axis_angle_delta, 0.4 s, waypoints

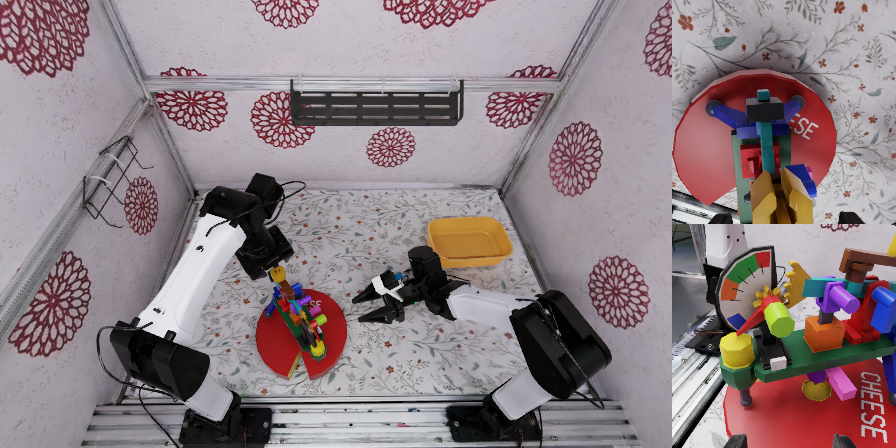R 212 -3 159, -27 95 -17, 96 27 0, 40. L 277 195 248, 16 -13 -98, 54 -82 19, 49. Camera -129 61 885, 64 -1 -77, -1 -100 0

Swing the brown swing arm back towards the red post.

right position: 0.0 0.0 0.0; rotation: 0.06 -1.00 0.01 0.2; gripper: 4.0
left position: 0.3 -0.2 0.0; rotation: 0.29 -0.07 -0.95 1.1; gripper: 5.0
